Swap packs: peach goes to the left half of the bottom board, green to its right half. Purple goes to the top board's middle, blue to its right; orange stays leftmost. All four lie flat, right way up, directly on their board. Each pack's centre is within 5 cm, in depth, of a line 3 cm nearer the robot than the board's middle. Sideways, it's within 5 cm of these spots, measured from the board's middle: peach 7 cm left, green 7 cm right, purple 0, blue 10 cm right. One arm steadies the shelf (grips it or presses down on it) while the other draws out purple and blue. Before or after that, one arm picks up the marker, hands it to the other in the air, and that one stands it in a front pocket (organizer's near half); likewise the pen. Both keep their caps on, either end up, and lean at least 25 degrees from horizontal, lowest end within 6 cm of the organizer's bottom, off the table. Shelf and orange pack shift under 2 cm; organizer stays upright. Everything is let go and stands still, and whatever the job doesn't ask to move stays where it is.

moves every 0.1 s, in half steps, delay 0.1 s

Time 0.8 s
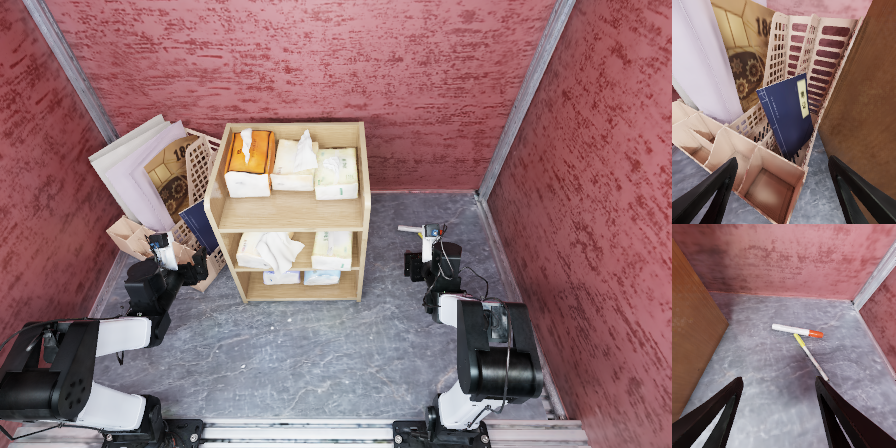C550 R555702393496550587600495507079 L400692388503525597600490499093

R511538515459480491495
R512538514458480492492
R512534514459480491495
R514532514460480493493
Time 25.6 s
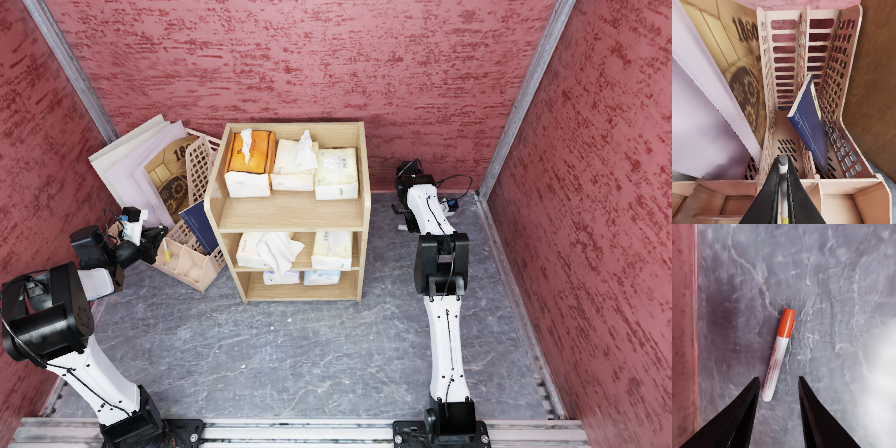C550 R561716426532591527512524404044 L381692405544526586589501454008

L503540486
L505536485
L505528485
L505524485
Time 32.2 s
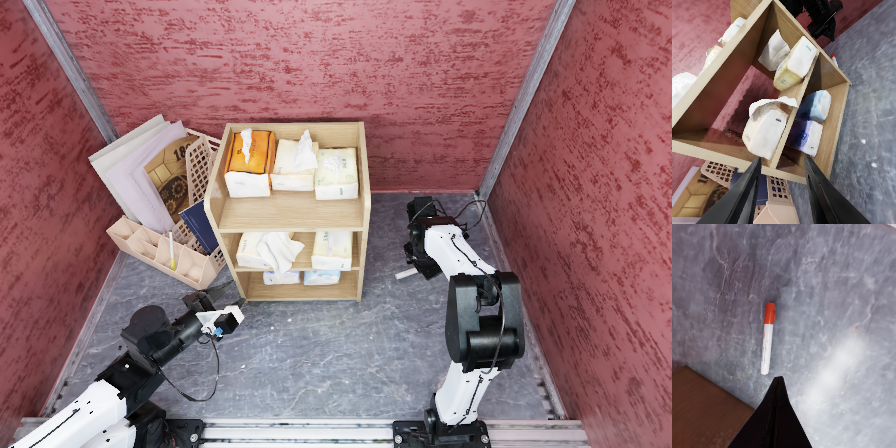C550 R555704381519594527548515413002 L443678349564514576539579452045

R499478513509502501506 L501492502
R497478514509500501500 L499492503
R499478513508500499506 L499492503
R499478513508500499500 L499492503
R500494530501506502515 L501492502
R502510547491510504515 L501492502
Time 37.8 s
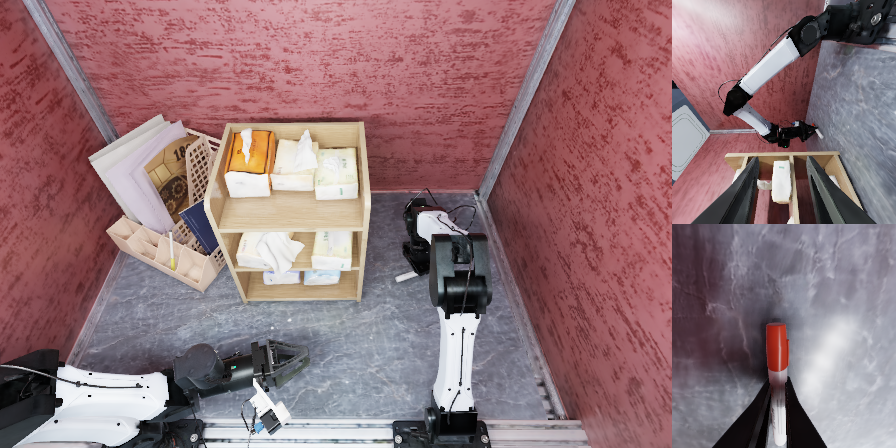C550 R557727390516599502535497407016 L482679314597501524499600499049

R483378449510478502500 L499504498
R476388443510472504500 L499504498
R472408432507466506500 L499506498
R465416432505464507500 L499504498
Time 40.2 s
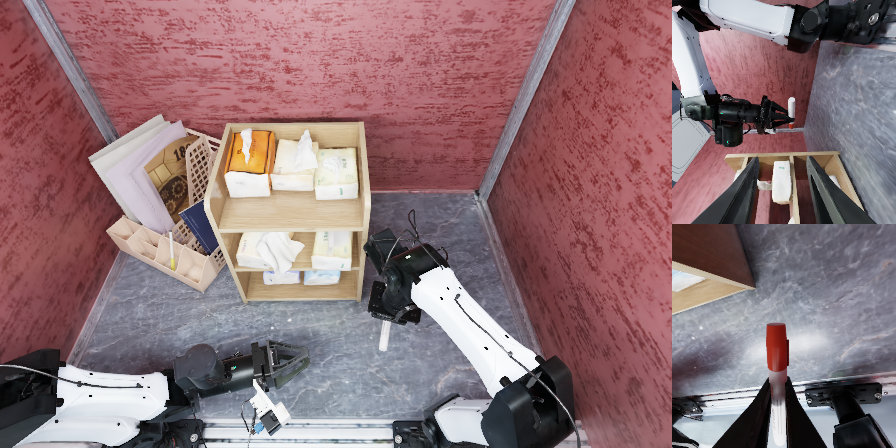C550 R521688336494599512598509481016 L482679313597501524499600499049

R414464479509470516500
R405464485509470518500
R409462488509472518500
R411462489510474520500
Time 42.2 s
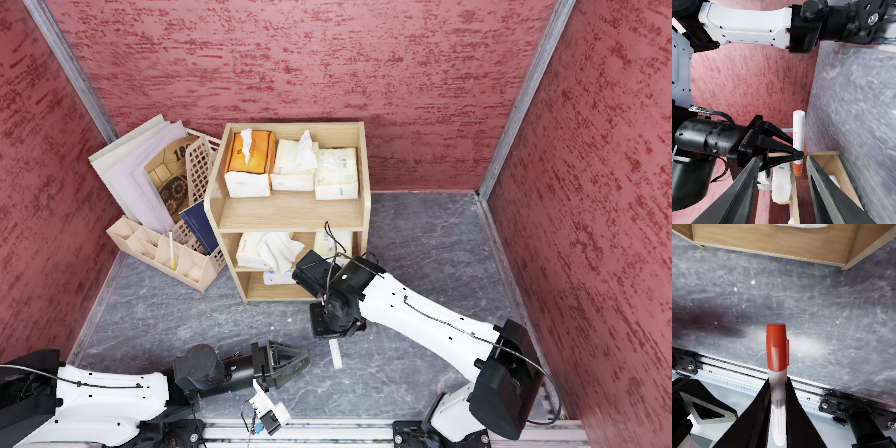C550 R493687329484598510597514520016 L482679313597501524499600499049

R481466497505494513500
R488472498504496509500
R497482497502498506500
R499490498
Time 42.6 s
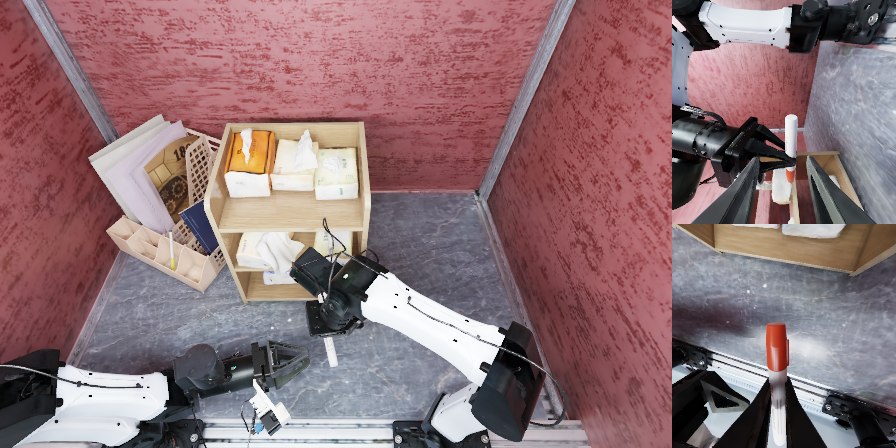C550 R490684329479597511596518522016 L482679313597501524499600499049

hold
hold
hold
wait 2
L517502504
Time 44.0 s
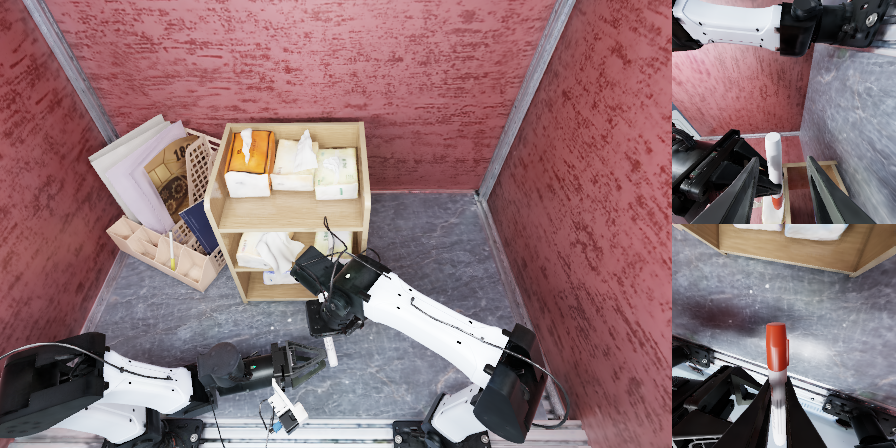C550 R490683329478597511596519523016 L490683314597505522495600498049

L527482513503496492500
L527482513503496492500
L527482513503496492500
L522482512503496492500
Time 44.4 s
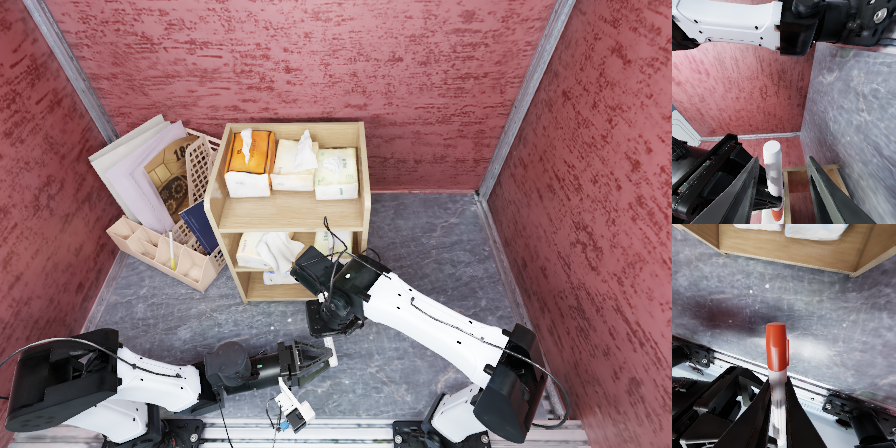C550 R490683329478597511596519523016 L493684315597504522496600498049

L518482512504496494500
L511482511504496494500
L510482509504496494495
L510484509504496494495
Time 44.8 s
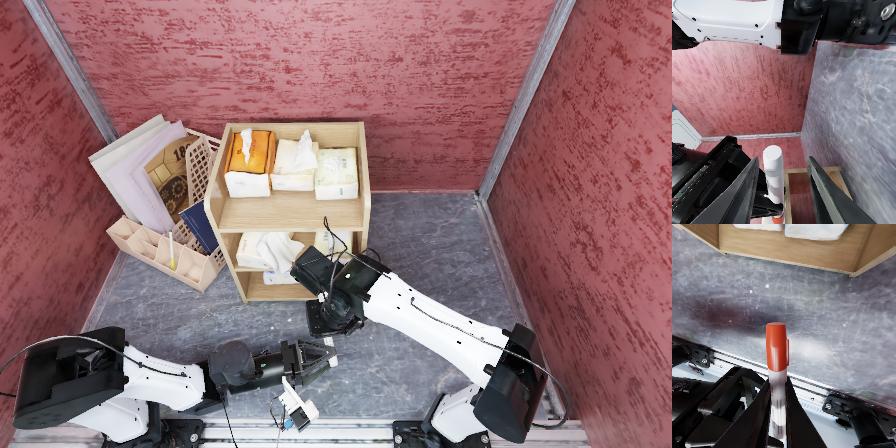C550 R490683329478597511596519523016 L495683315597504522496600498049

L510484509504496494492
L508486508502498495492
L504492505501498497492
L502496504502500499492
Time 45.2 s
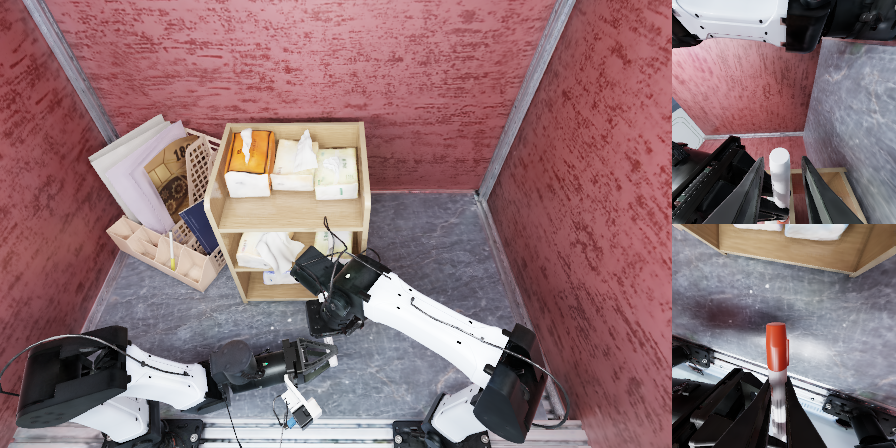C550 R490683329478597511596519523016 L496682316597502523499600499038

L501500502500500500492
L501500502500500500492
L500502500501500502492
L500502500501500502492
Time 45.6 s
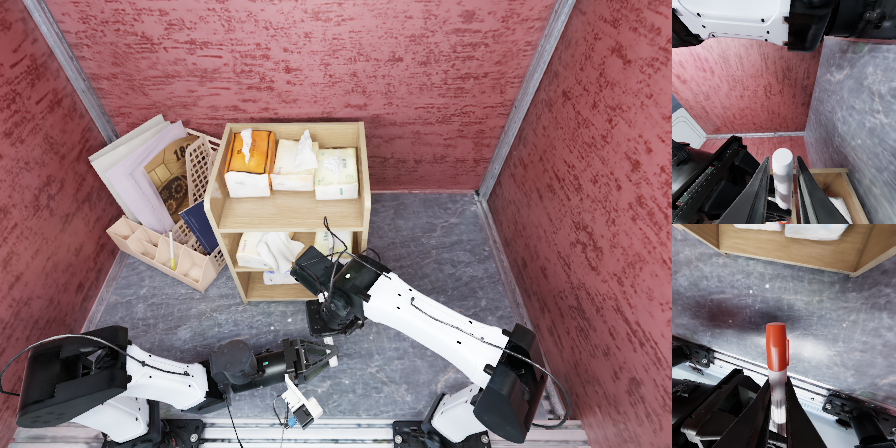C550 R490683329478597511596519523016 L496681316597501524499600499024

L500502500500500500492
L500502500501500502492
L500502500501500502492
L500502500500500500493
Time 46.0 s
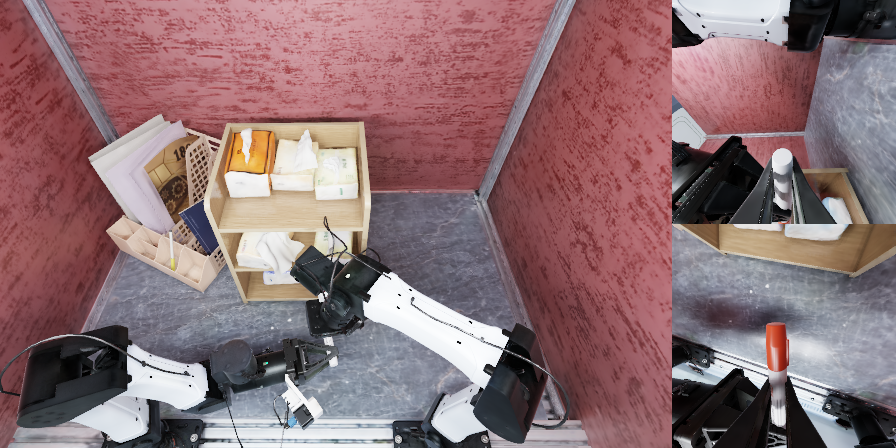C550 R490683329478597511596519523016 L496681316597501524499600499017

L500502500500500500495
L500502500500500500495
L500500500500500500506
hold
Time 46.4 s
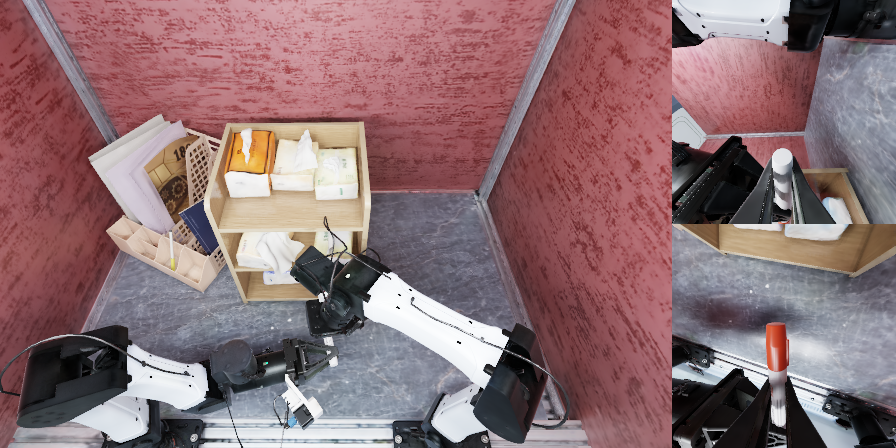C550 R490683329478597511596519523016 L496681316597501524499600499016

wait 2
R500502500500500500529
R500502500500500500529
R500502500500500500517
hold
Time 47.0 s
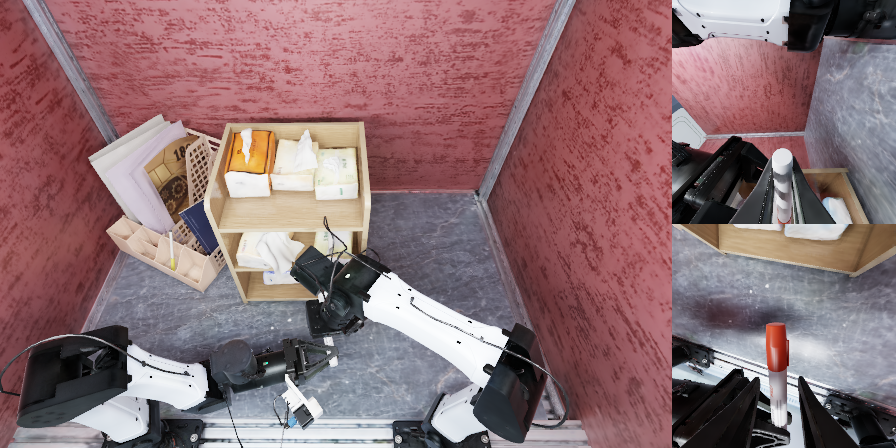C550 R490683329478597511596519523044 L496681316597501524499600499016

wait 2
R506474498508500510500
R513448495516498517500
R519438499527492513500
R524442501536484504500
R525462509542480491500 L474494511494496500500
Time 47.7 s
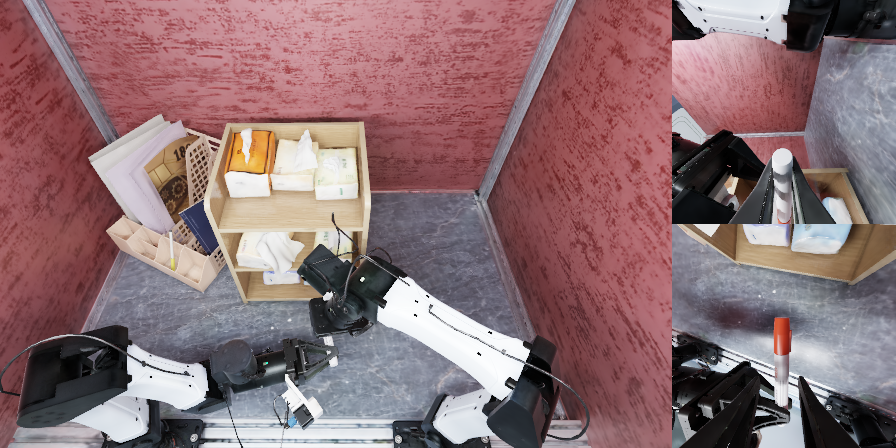C550 R491676328471594518594524526044 L496681316597501524499600499016

R527474517547478483500 L447486524488492498500
R528478521548480480500 L422478532482488499500
R531478522548482480500 L412480534476486499500
R527480523539488484500 L432498519475492502500
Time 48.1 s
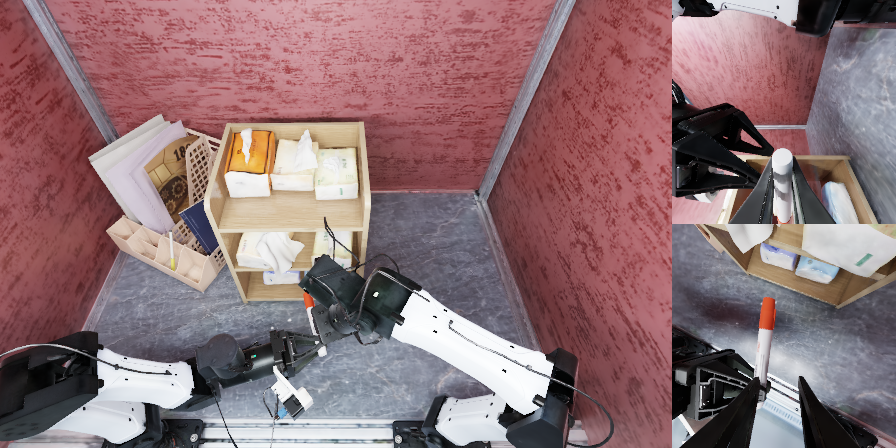C550 R493672328473591532590512542044 L489676321595498530503600498016

R528480525539488484500 L434514519471492503500
R526480526541486485500 L432528524466490506500
R524484521538488487500 L437526521468490507500
R524478521540486486500 L437518526465486499500
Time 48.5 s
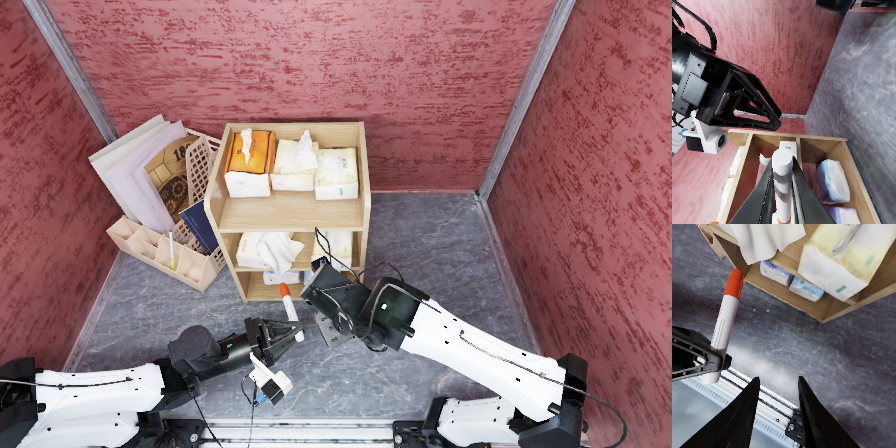C550 R496670329476586544586498551044 L478671326593498537507599489016

R523472523544486486500 L435524531460482497500
R520478522538490487500 L448532526465484499500
R520474522540488488500 L447530528462482496500
R521472526544486486500 L445530534458478493500
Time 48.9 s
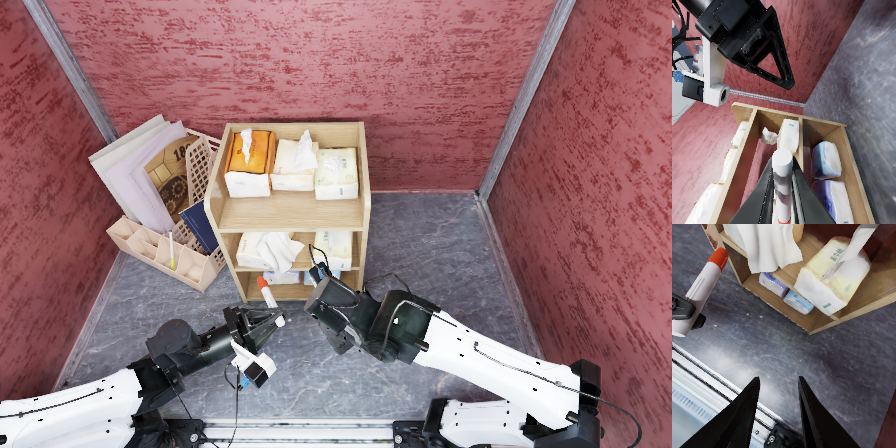C550 R498667330476580555581484557044 L469669332588499547513597479016

R525470524550482484500 L430526546454470489500
R525464524553482482500 L427520548455468486500
R523460525556482483500 L427522548455468484500
R522458528556482483500 L428520547454468482500
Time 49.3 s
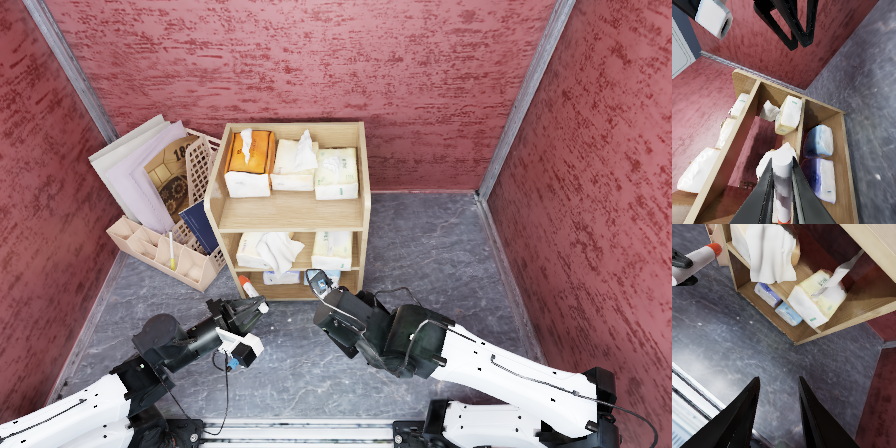C550 R501664332474568569570464561044 L457669340579503562525590465016

R522460528555482482500 L430514544456468477500
R519458529555482482500 L431506542459466474500
R513458531554482478500 L430498540462466470500
R508458536553484476500 L429496538465466469500
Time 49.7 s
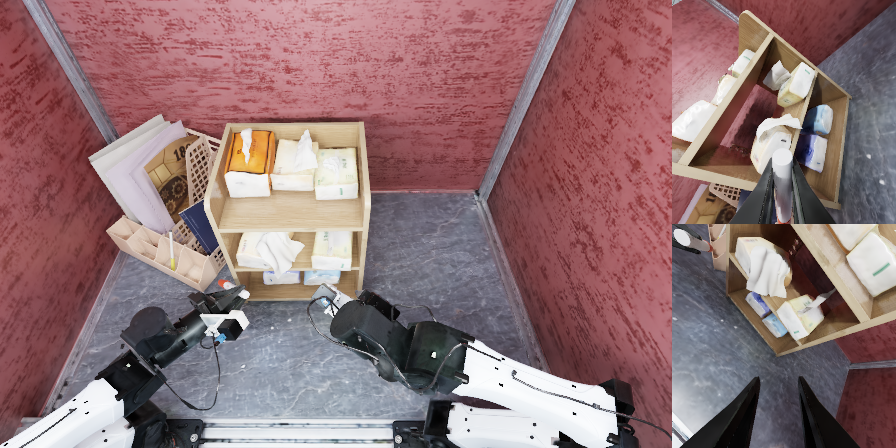C550 R504661334472555579559446559044 L447671347568508573539581456016

R502458540551486472500 L427496539467466466500
R498460546549488471500 L428498536468466465500
R497462551548490469500 L429496533468466465500
R495462550548490469500 L429492533470466463500
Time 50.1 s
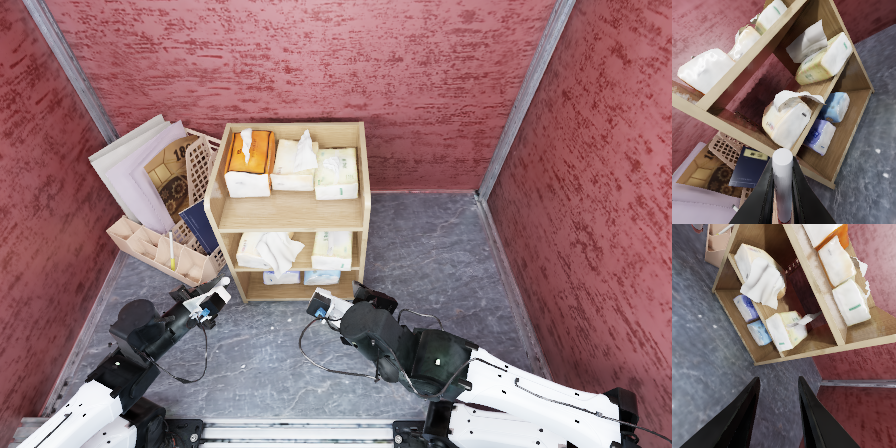C550 R503658339470541586540424550044 L434671355552512585560565454016

R494460548546490470500 L429494542471470462500
R492458544546490470500 L429498549471472462500
R495462535535492481500 L452504537476484469500
R493466529532492483500 L464504539479492470500
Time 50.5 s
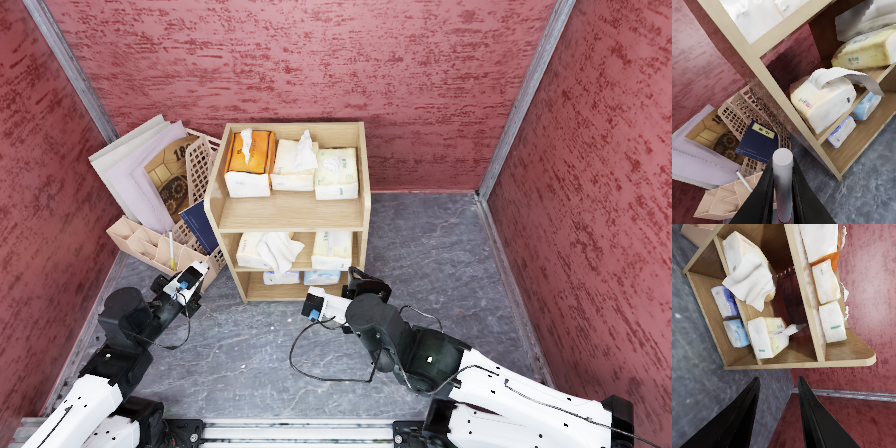C550 R503655345471530591525411538044 L422671362538516591576551459016

R493470529532492483500 L466500544483498468500
R491474530530492483500 L459494554485496469500
R491476530531490481505 L464490560489500468500
R491472530531490481505 L469492562491506467500
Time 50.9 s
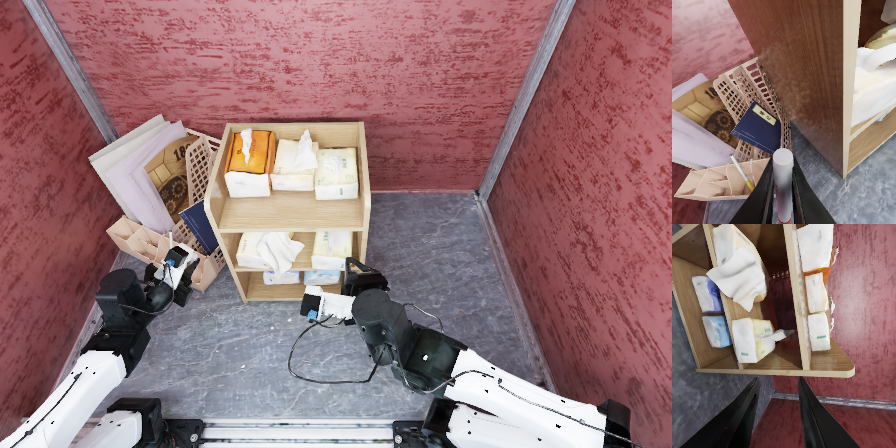C550 R502653349470522593513404527045 L414676371534525591585534459016

R492472527532490483500 L473482561496506469500
R492474523529490486500 L475482565497508471500
R493472520526492489500 L475482565497510471500
R494472518523492493500 L472486568495510472500
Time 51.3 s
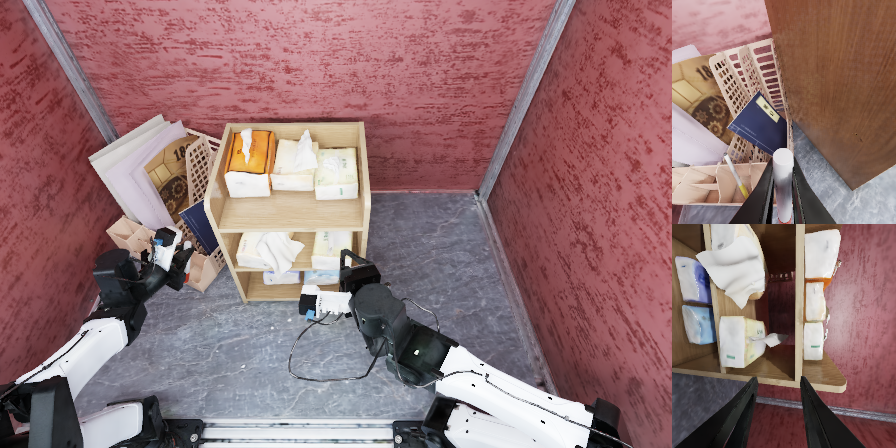C550 R501652353468516594499401517048 L407679382536529589589518458016

R496478512518494497500 L470500564493508473500
R500484506513496499500 L473512561493510473500
R501486502508498503500 L480514547495508476500
R503488503507500506500 L491520525499508483500
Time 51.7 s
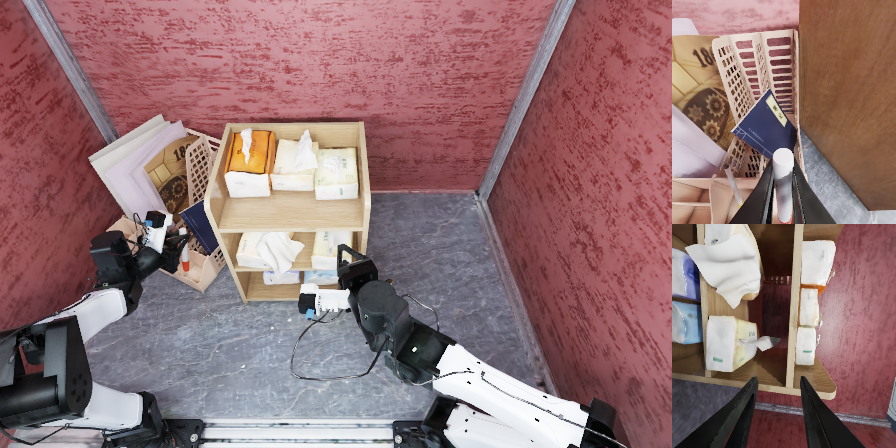C550 R500651355466512593494401510048 L401683393541530586590504456016

R503490503505500507500 L500520506504506490500
R505490502505502507500 L504526498506506493500
R505494502504502505500 L501536493504504494500
R504496500 L501532491
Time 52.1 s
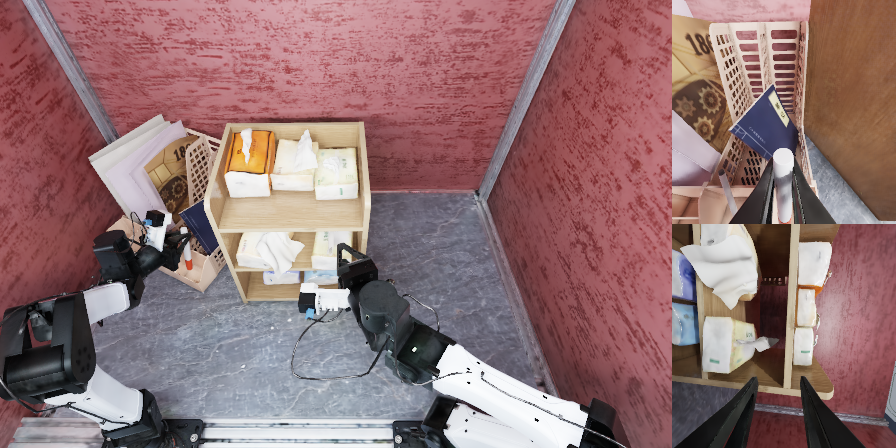C550 R499650355466510593495401509048 L400687396544528585589501454016

R504496500 L500528489
R504496500 L501522491
R504496500 L502526488
L502526488
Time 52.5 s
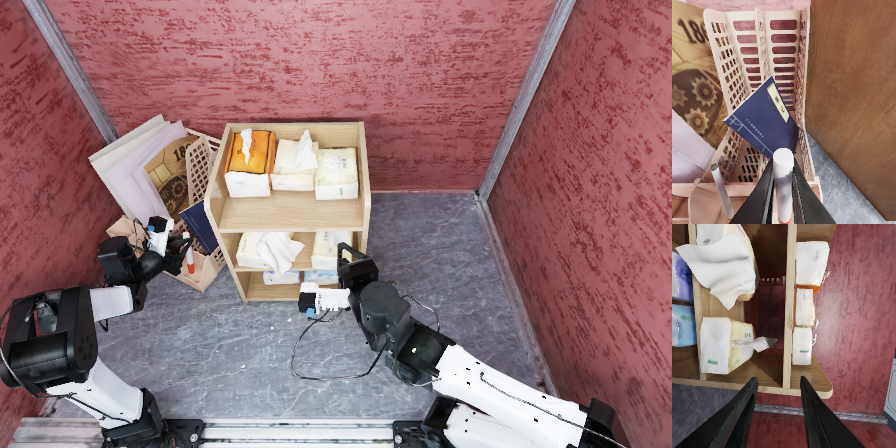C550 R500649355466509594496400508048 L400692396544527586589501454016

L502522488
L500518489
L502522488
L502526488
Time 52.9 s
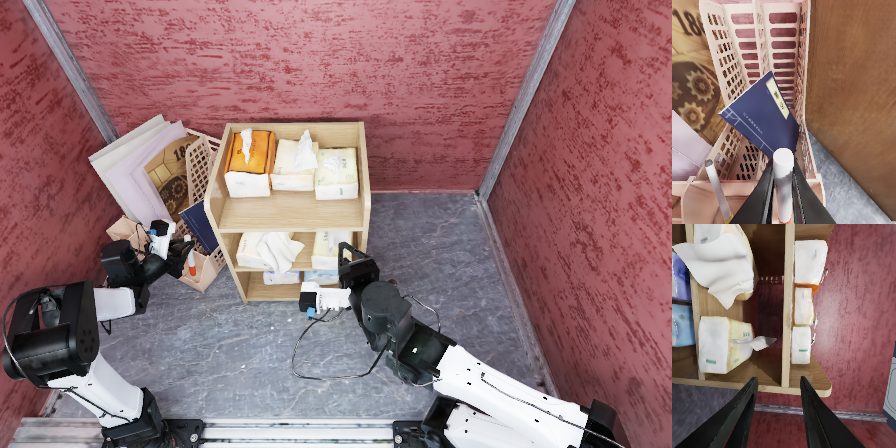C550 R500649355466508594496400507048 L400694396544527586589501454016

L502524488
L502518488
L502510488
L502508488
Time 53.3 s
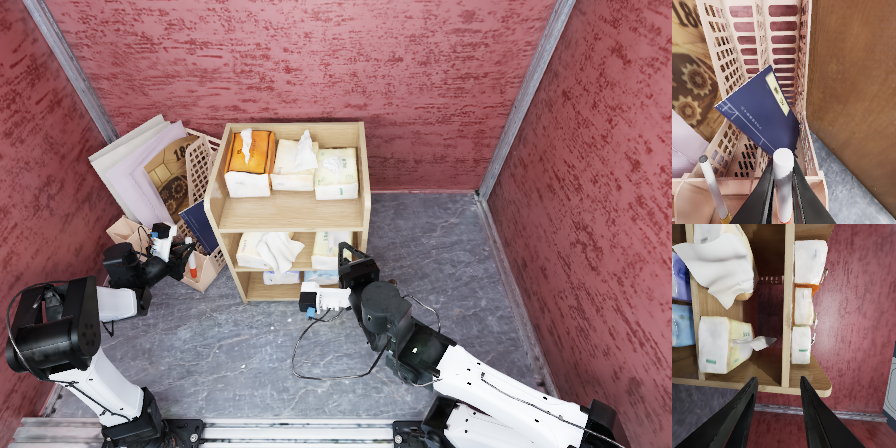C550 R500649355466508594496400507048 L399696396544527586589501454016

L501510487
L503510486
L502510488
L502504495
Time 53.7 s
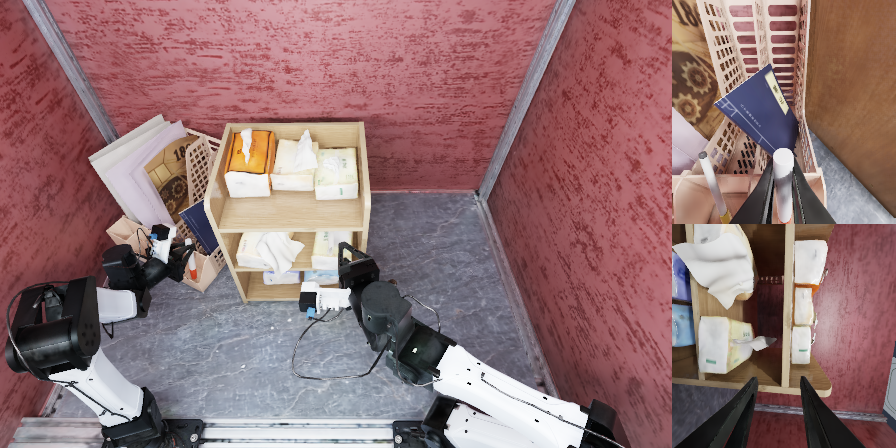C550 R500649355466508594496400507048 L399697395545527585589500454016

hold
hold
hold
hold
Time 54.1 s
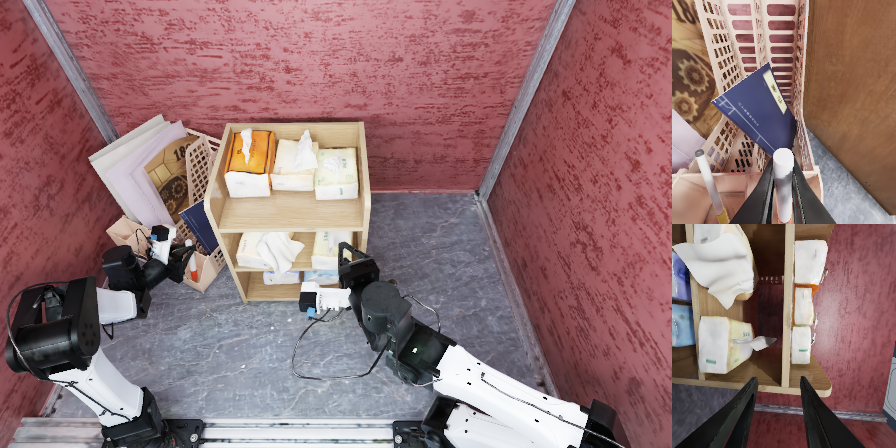C550 R500649355466508594496400507048 L400697395545526585588499453016

L499502498499500503529
L499502498499500503529
L499502498498500501517
hold
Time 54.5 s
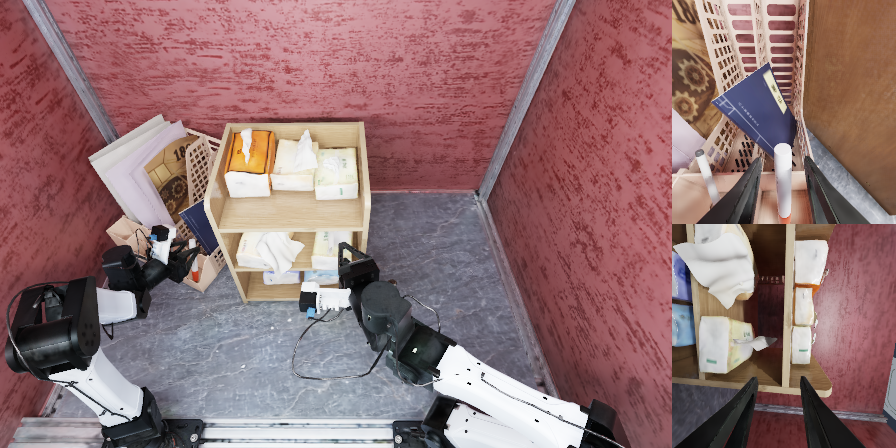C550 R500649355466509594496400508048 L400697395545526585588499453044

hold
hold
L488482477
L477462455
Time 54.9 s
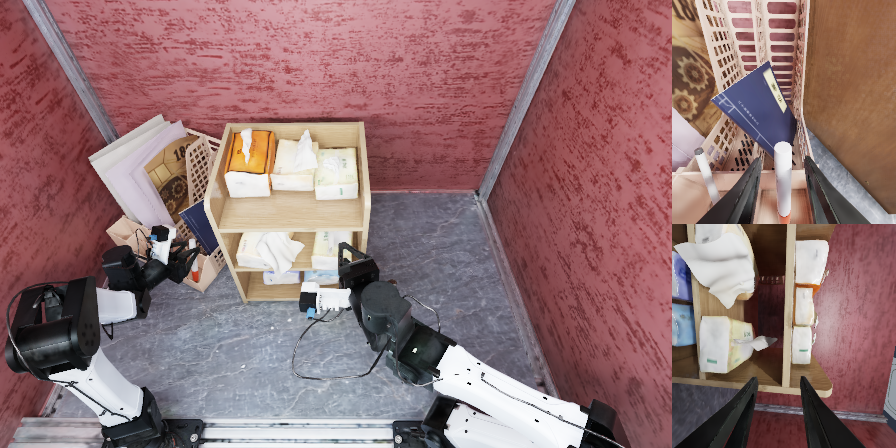C550 R500649355466509594496400508048 L399698394545527585588498453045

L475436430505498507500
L483422416509498511500
L513438417510496520500
L535460423509492527500
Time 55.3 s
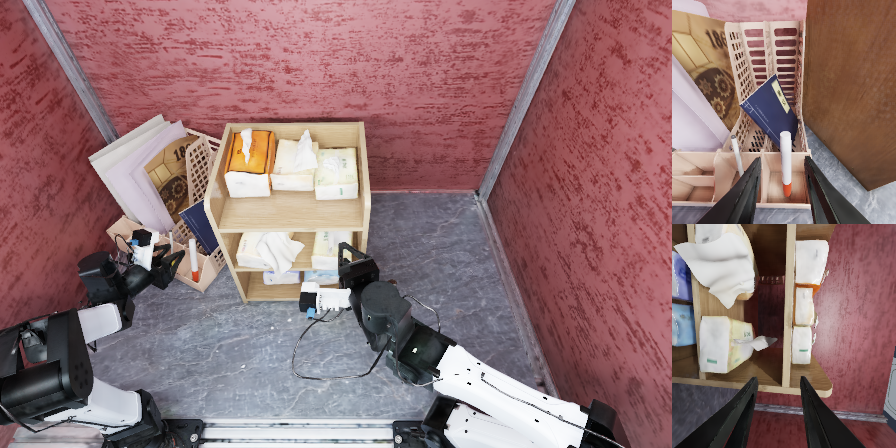C550 R500649355466509594496400508048 L395687384541525588590503457045

L533490450504492520500
L536496457504488524500
L533494458508482529500
L548488450513486538495
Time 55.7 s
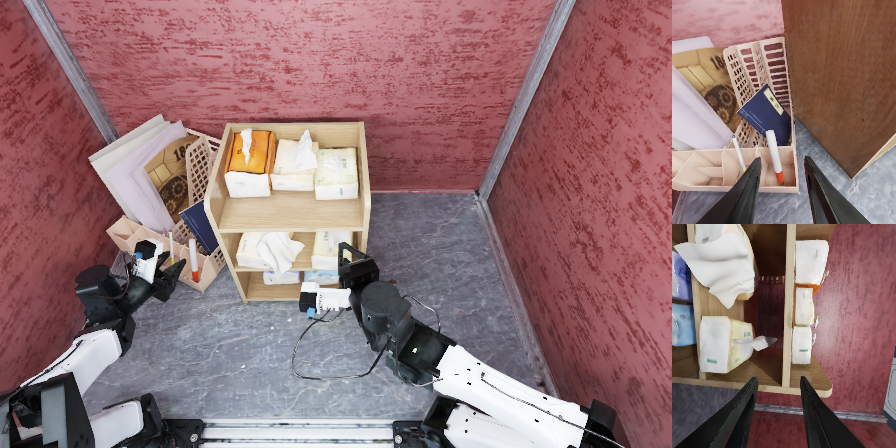C550 R500649355466509594496400508048 L401682374536524590590516460045

L550484449518490543495
L525496470511488532500
L524514475507494534492
L531522476509502537495
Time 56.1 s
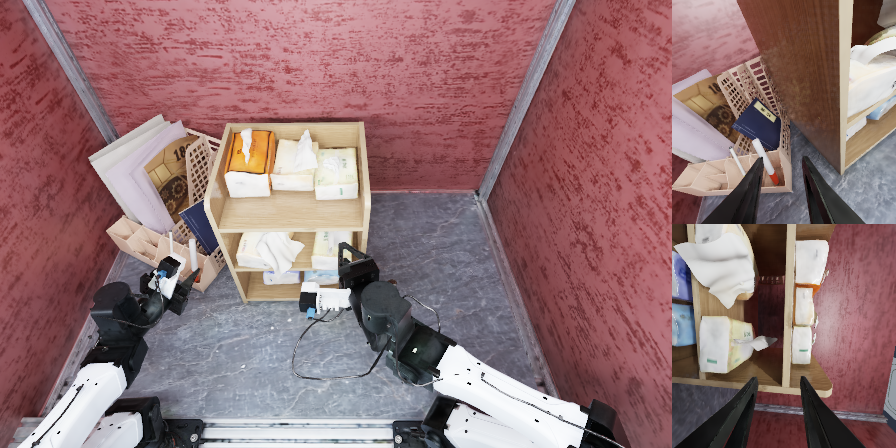C550 R500649355466509594496400508048 L412678366533520592585535462038

L552524470512514540492
L559516469518522543492
L558512474520524544492
L559512476520524544492
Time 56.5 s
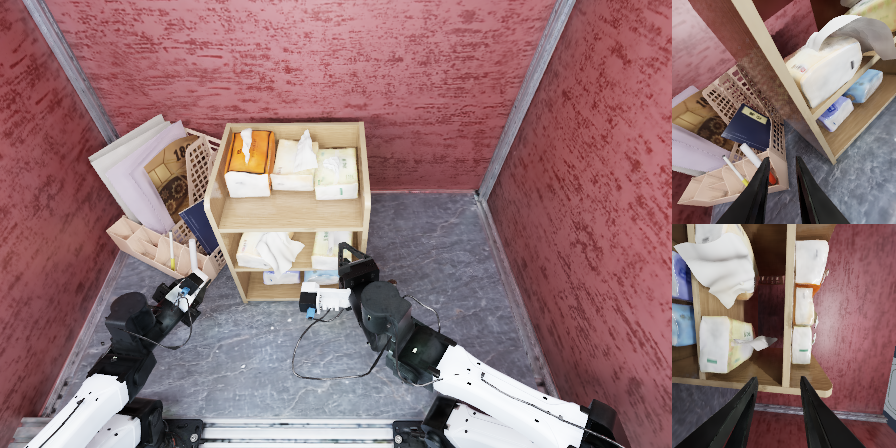C550 R500649355466509594496400508048 L421683361539523589573551455027

L564510476523526545492
L565506475525524544492
L568508481526520543492
L570510486528514542493
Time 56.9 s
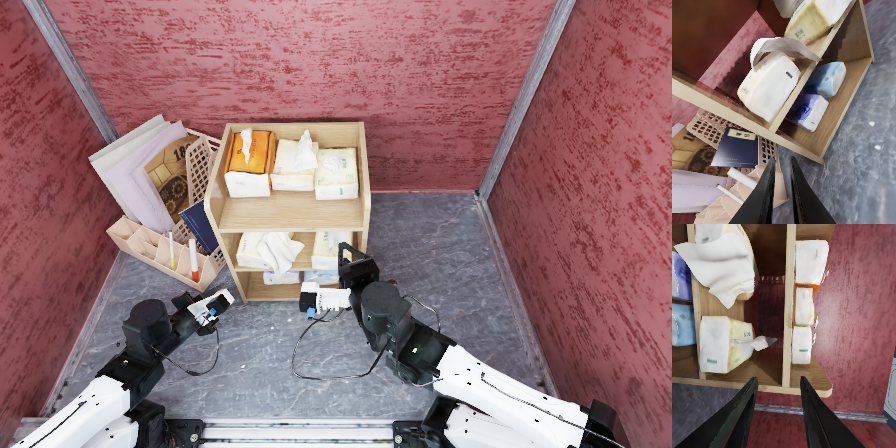C550 R500649355466509594496400508048 L433686355550525583551569449015

L565514495527504539494
L557510502529496533495
L552498511533488528495
L551492514535484522500
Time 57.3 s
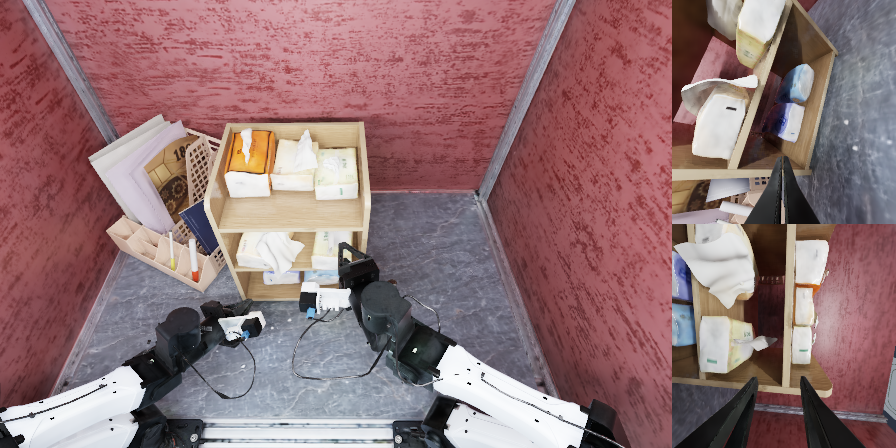C550 R500649355466509594496400508048 L447694351553532578527581448001

L555484518538480519500
L560476521539478516500
L569468526540478514500
L576460527543478510500
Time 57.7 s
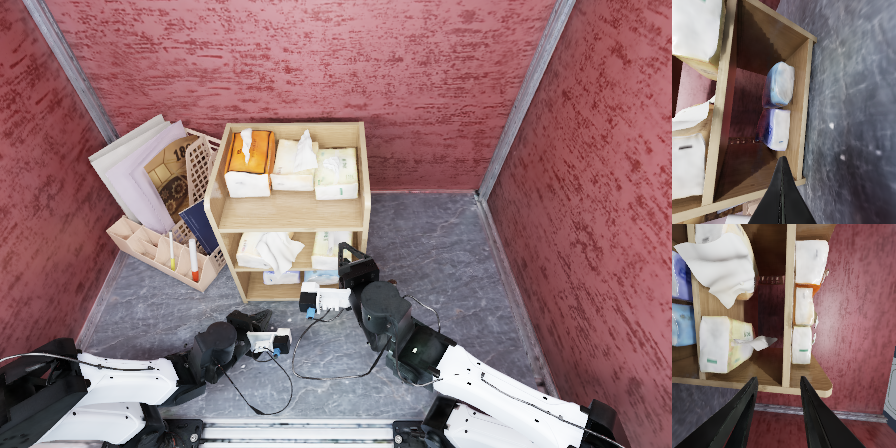C550 R500649355466509594496400508048 L458703349545535582510589456000

L553456524536480503500
L547464520532480504500
L543468515529482503500
L550480512526484506500
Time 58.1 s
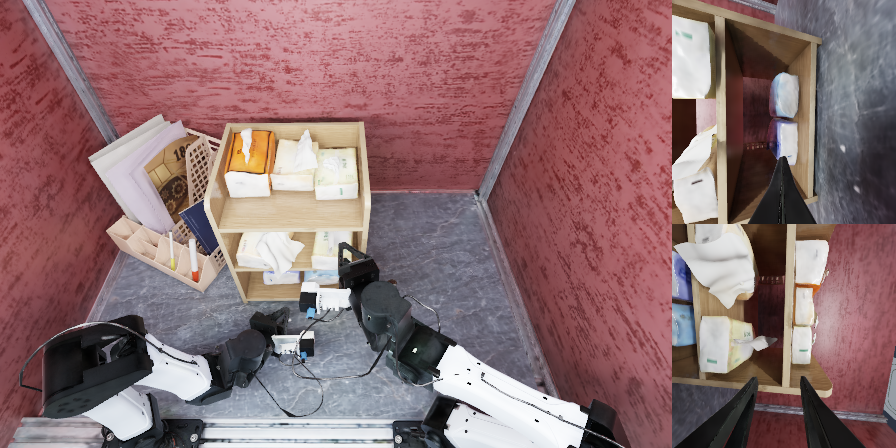C550 R500649355466509594496400508048 L467704351538527588503595470000

L546484507522488506500
L527478508517488499500
L524478505514490498500
L521482504513490499500
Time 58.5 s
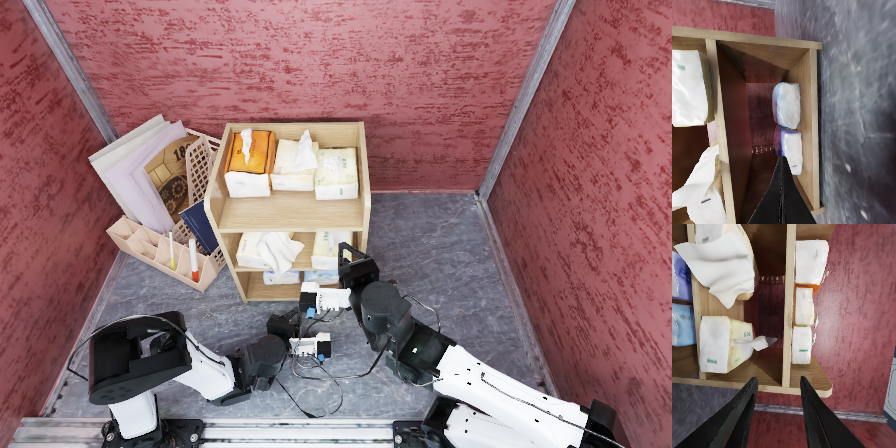C550 R500649355466509594496400508048 L474705352534522591497597477000

L525488503511492500500
L524490501511492500500
L522490502511494500500
L523490499509494501500
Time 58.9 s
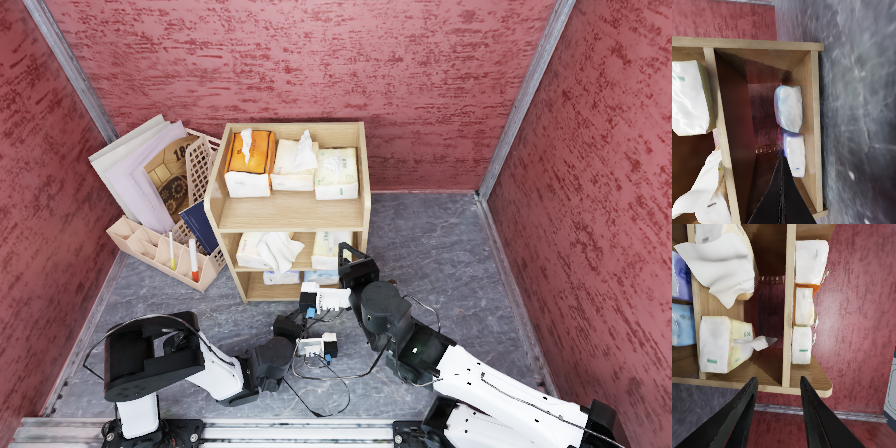C550 R500649355466509594496400508048 L477705352531520593494598481000

L522488500508494499500
L519486499507494497500
L513490499507494497500
L506490500505496496500
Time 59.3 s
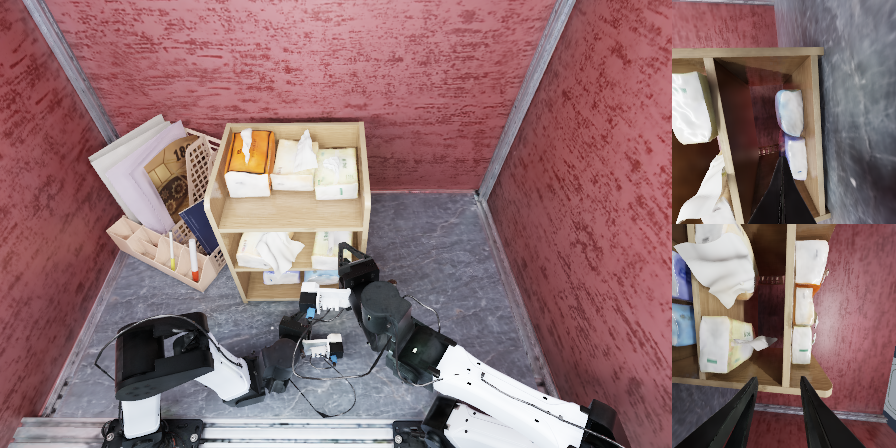C550 R500649355466509594496400508048 L479706353530519594491598483000

L506488500504496494500
L506486500504496494500
L506486500504496494500
L506488500504498494500
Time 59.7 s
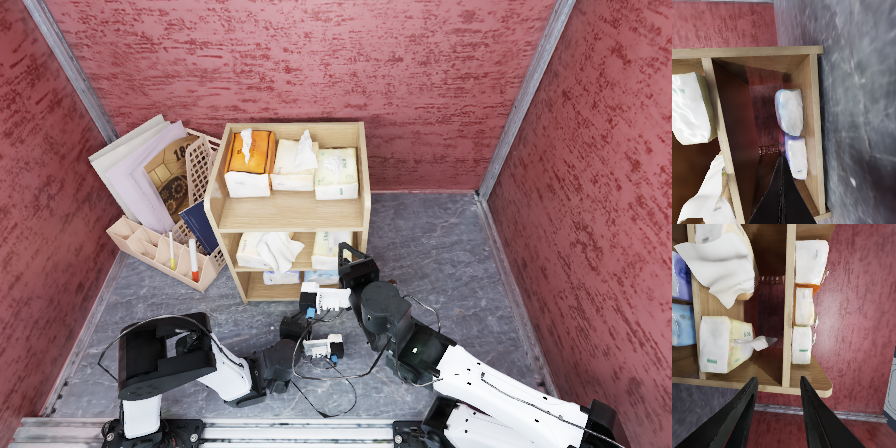C550 R500649355466509594496400508048 L479705353529518594492598484000

L504492500
hold
hold
hold
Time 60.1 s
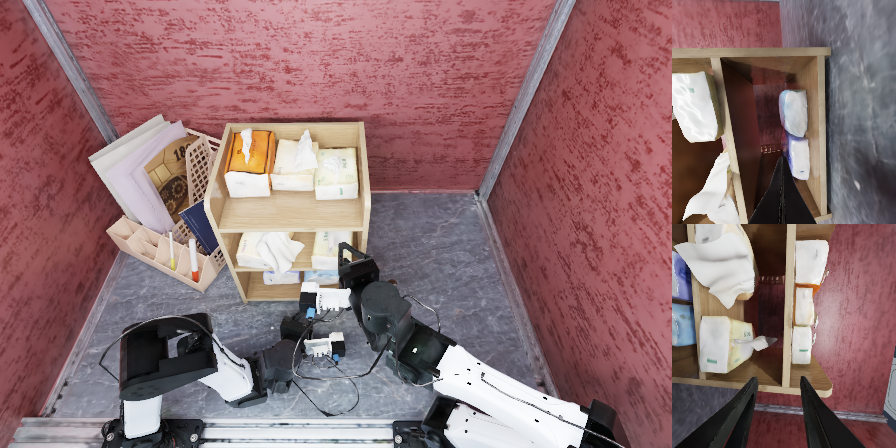C550 R500649355466509594496400508048 L480704353529516594494599485000

hold
hold
R492498518 L507504527502500499500
R486498538 L513506557506498498500
R484496535 L512506551
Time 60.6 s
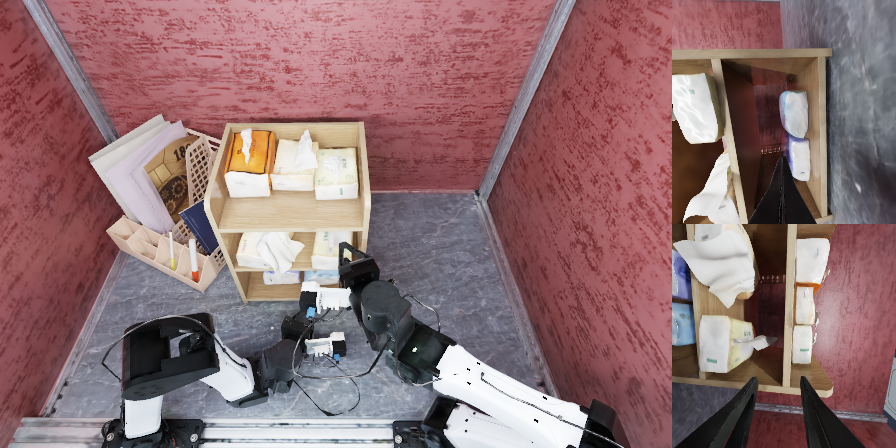C550 R501650357467510594495400509048 L481705355529515595494599486000

R477484538504496505500 L509502563506500498500
R473480539504494505500 L513498568507502497500
R477468540508496508500 L516498571507502497500
R474468547508496508500 L512500575507502497500
